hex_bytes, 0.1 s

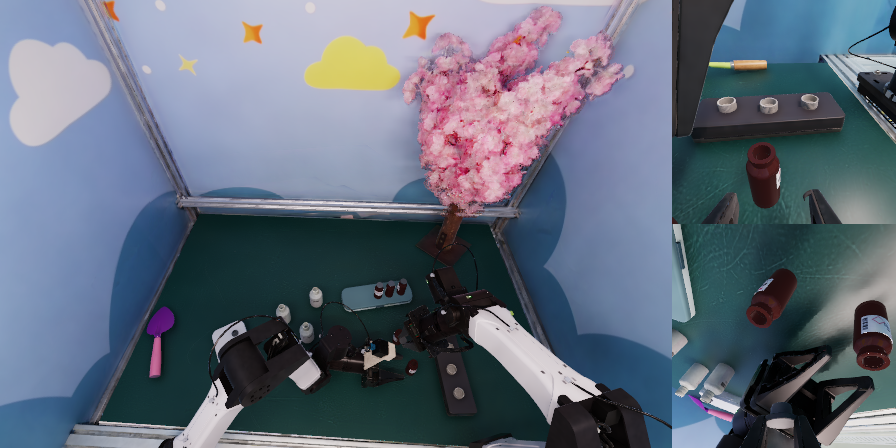R 167 741 306, -46 88 10, 45 32 -83, 17. L 157 813 267, 98 17 -7, -7 -2 -100, 45. Camera 860, 0 73 68, 100 0 0

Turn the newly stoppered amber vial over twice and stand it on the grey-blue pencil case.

81085B7F379280C821FFF8008008007F880680B7F3
